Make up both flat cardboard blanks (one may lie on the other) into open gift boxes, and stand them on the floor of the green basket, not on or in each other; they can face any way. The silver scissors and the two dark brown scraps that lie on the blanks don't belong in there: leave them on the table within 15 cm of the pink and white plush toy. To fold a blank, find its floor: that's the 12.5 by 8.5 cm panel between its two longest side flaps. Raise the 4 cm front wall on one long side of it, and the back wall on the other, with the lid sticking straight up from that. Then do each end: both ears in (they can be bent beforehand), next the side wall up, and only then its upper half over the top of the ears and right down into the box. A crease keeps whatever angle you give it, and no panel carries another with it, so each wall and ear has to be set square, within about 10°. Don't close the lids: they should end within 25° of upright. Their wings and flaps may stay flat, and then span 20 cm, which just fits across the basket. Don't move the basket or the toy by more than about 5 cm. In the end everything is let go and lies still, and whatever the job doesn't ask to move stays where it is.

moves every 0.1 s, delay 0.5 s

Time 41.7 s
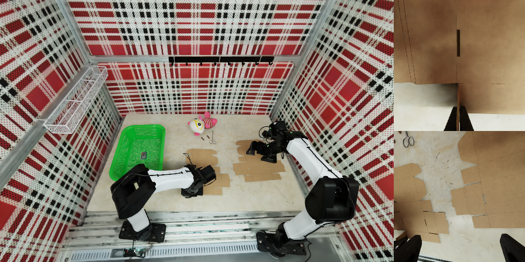C549 R578678363467591524592537484086 L497709327493598516600507500004

L497482498499500500540
L495463496498501500540
L497454499498502499540
L498452503498503498526
L498469516498504498517
L497486529497506498505
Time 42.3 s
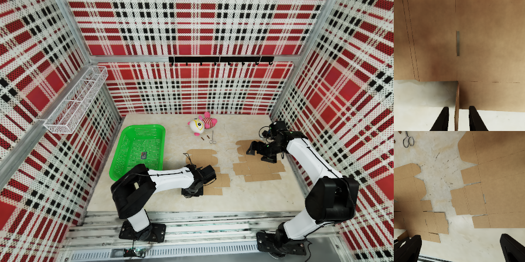C549 R578678363467591524592537484086 L497709327493598516600507500031

L494499549498507497500
L493508564498508496500
L495511568499507495500
L498511567501507493500
L502515550503506493500
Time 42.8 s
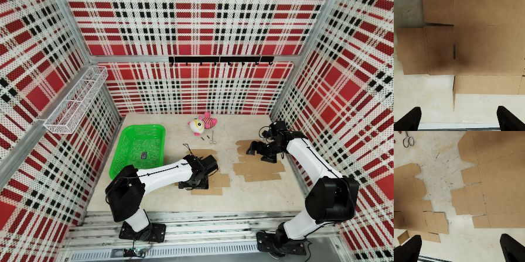C549 R578678363467591524592537484086 L499694332497598518600503500086

L503520537505504494500
L505527519505504495500
L505533510504503495500
L502535502500503498500
L501532500497502500500
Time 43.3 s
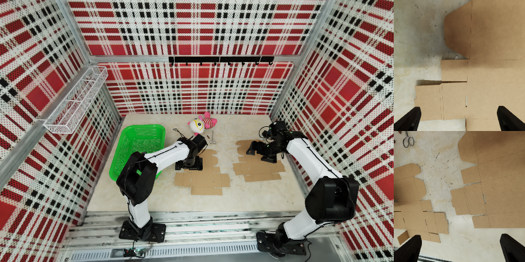C549 R578678363467591524592537484086 L493698356499599515600501501086

L501526500497502500500
L500522497497502500500
L499515497
L499511496
L499510496
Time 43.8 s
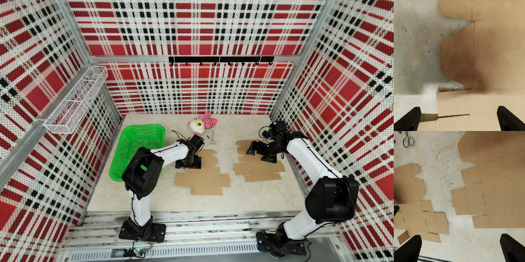C549 R578678363467591524592537484086 L493708362502598518600498499086

L498510495
L498510495
L498510495
L498510495
L497509494
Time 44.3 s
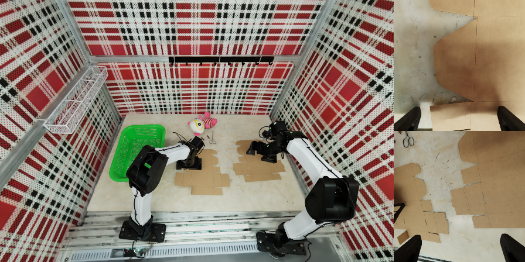C549 R578678363467591524592537484086 L494712363501598517600499499086

L497509494
L497509494
L497509494
L497509494
L497509494
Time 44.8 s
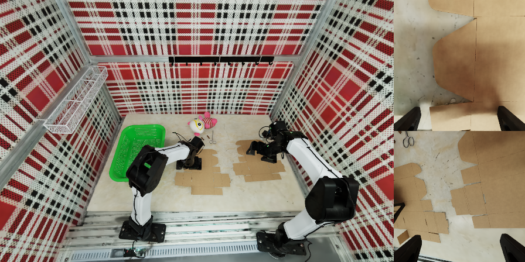C549 R578678363467591524592537484086 L494712363502598517600498499087

L502506497498501501487
L507503500498500501487
L506503500497500501488
L503503499497500501495
L501503497498500502494
L501503496498500502495
L499502496498499507493
L497501496498499511495
L493500494498499520493
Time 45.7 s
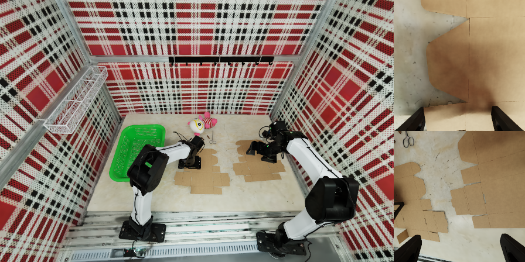C549 R578678363467591524592537484086 L495712364503599517600497499072

L489498492499499527495
L486494492499498537493
L484491491500498544495
L487489492501498545493
L488488493502498543500
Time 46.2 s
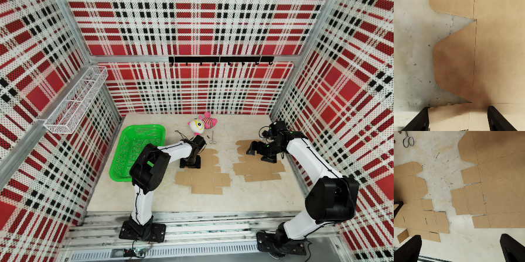C549 R578678363467591524592537484086 L495712365498599516600502499063

L492492495501498527500
L496496498501498511500
L503494498500499486521
L511491498499501469521
L516493499499503453507
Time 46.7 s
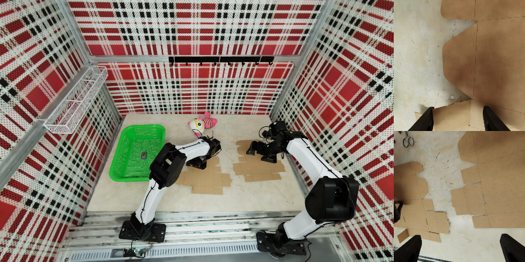C549 R578678363467591524592537484086 L496709365458589517590543497053

L525496503499505443495
L524494506502505443488
L522490508504505445491
L516490506504504460483
L510490505504502474487
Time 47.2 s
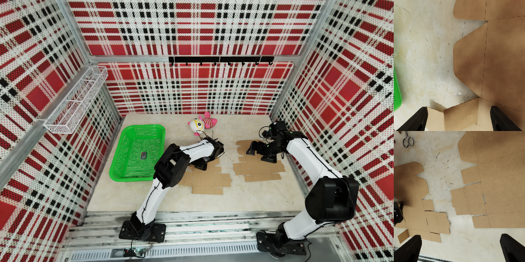C549 R578678363467591524592537484086 L495708364456588518589545498070

L512488507505503484460
L511486506505502490460
L509486505505502493469
L504487504504501495490
L503487503504501496500
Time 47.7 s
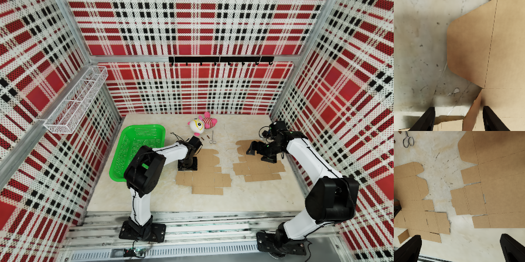C549 R578678363467591524592537484086 L493711361508599512600492501050

L503487503504501496500
L502488504504501497500
L504492503502500512500
L505498501500500527500
L503501501500499526500
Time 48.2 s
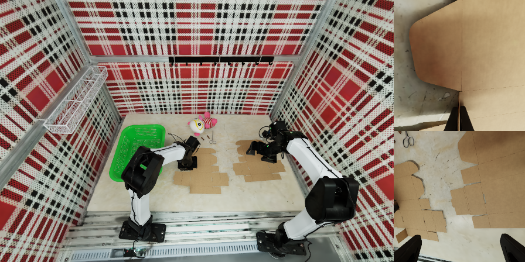C549 R578678363467591524592537484086 L495711361516598514599484500001

L499507496498498520500
L484511492497496514500
L483509496497495511500
L489508499498496508500
L491508500498497507500
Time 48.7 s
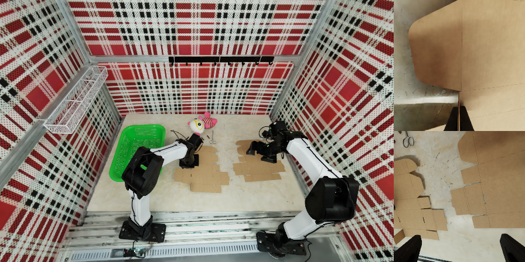C549 R578678363467591524592537484086 L498707364509598518600491496001

L494507500499497505500
L497503501500498503500
hold
L501499501
L502500501
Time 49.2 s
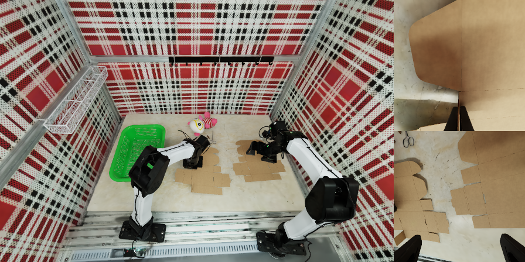C549 R578678363467591524592537484086 L498708362498599516600503496001

hold
hold
hold
hold
hold
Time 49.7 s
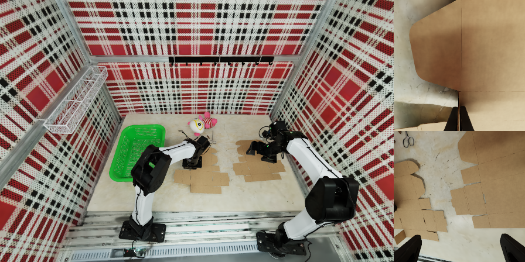C549 R578678363467591524592537484086 L496709362494599516600507499001

L501491501501502498500
L502482503501503497500
L503482503501509497500
L504483503501515496500
L504490503500528497500
L506493505500539497500
L510495507501550497500
L514497508501557497500
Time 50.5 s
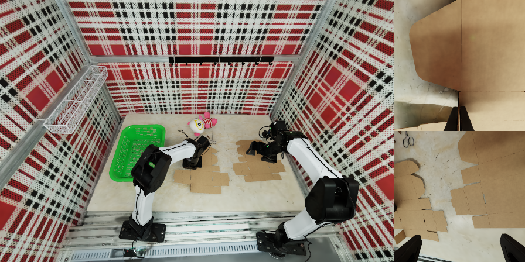C549 R578678363467591524592537484086 L497708362494599516600507498001

L517497505500560497500
L519498503499562498500
L523498501499562497500
L525500497498563498500
L526501492497563498500
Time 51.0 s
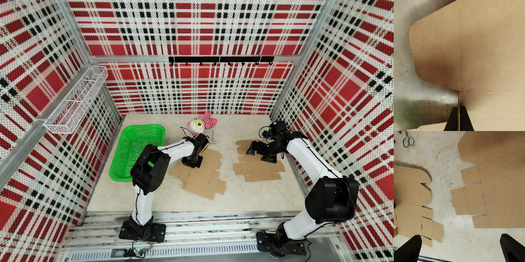C549 R578678363467591524592537484086 L498708364500599515593506463001

L528501490496563498500
L529500487496562497500
L530500483496563497500
L531500477496563497500
L530500475495563497500
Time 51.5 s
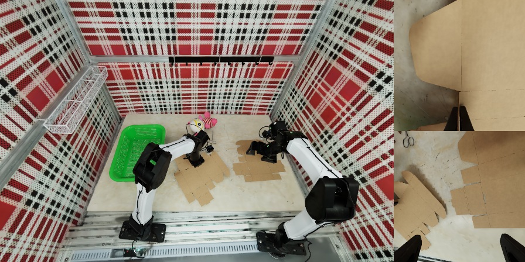C549 R578678363467591524592537484086 L504707367510599511547505412001

L528500472495562497500
L526500470494562497500
L523499468494561498500
L521499467494559498500
L517500469494550498500
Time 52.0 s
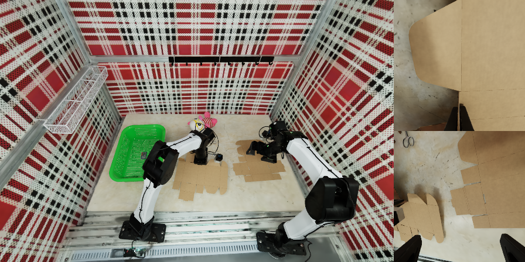C549 R578678363467591524592537484086 L514707367514599501479504402001

L513501472494542498500
L510503479494527498500
L510504485494515498500
L507505487494508498500
L505505488494505498500
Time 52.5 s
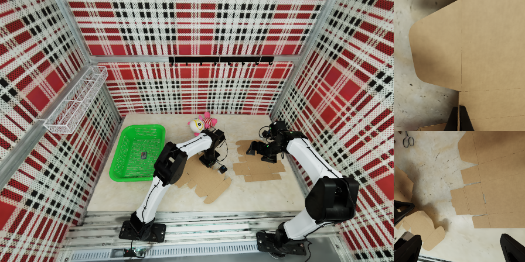C549 R578678363467591524592537484086 L524707362511599492421504439001

L502504488495503498500
L501504490495502499500
L501504490495502499500
L501504489495502499500
L501504489495502499500
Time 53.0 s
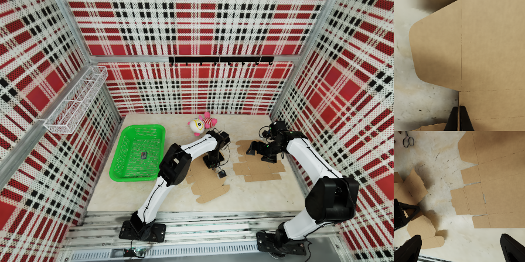C549 R578678363467591524592537484086 L528708360509599489408504462001

L501504489495502499500
L501504489495502499500
L501504490495502499500
L500504491496501499500
L499503492496501500500
L499502495
L501499498
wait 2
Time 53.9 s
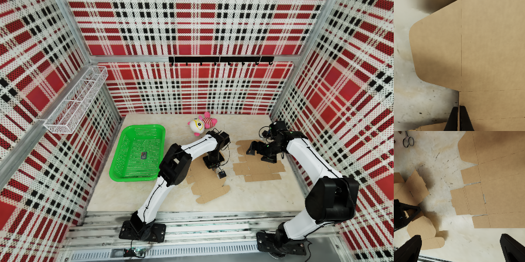C549 R578678363467591524592537484087 L528708359510599487407504463001

L500498501
L500498502
L500498502
L501498502
L501498502
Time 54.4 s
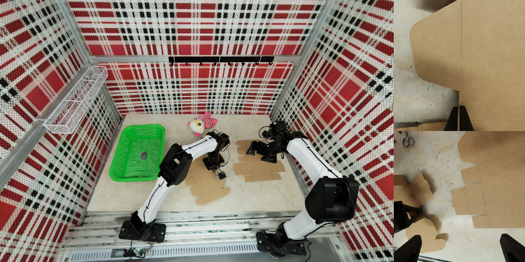C549 R578678363467591524592537484087 L528710357509598484407503463001

L501499502
hold
hold
hold
hold
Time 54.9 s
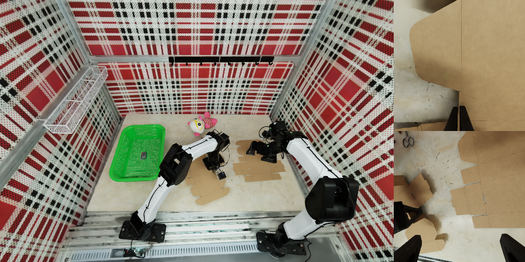C549 R578678363467591524592537484087 L528709357509598483407502463001

L500500501501500500522
L500500501501500500522
L500500501501500500516
hold
hold
hold
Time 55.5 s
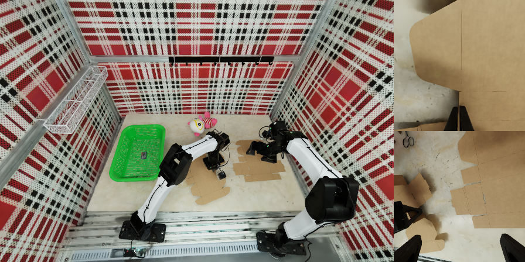C549 R578678363467591524592537484087 L528709357510598484407503463004

L496481499
L493461496500500501500
L491448499500498500500
L491439503502496498500
L486448507502484498500
L482457509501473497500
L471466514500458497540
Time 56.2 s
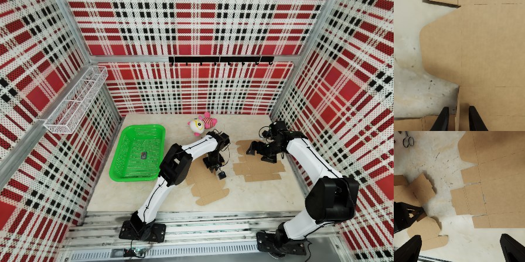C549 R578678363467591524592537484087 L528708357509598483407502463022

L462473516498449497540
L457477517497445496540
L459477519497444495527
R491502505499497495500 L461477518497444494518
R483505509498495491500 L462477518496444493505
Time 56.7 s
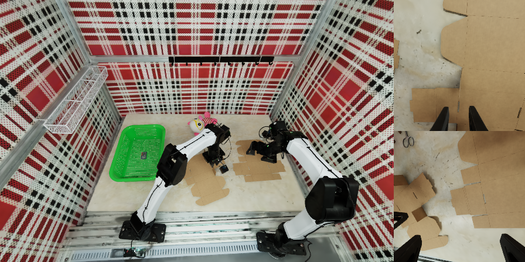C549 R578678363467591524592537484087 L526694359512598487413505452031

R466505515498489487500 L462478517495444492500
R457504519499486484500 L462478517495444491500
R451502522500484484500 L461478517494444490500
R450501523501483484500 L462478516493445490500
R456508523501484485500 L462478516493445489500
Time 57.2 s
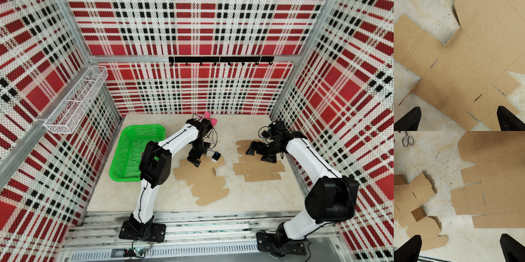C549 R577678363469592523593535486087 L508690364517598492460499408086

R461516522502485486500 L462478516492445488500
R468529518501484486500 L462478515491446488500
R471538516500483486500 L462476516490446487500
R472538517502484487500 L463478516489447487500
R472534519504484489500 L463480516488448487500
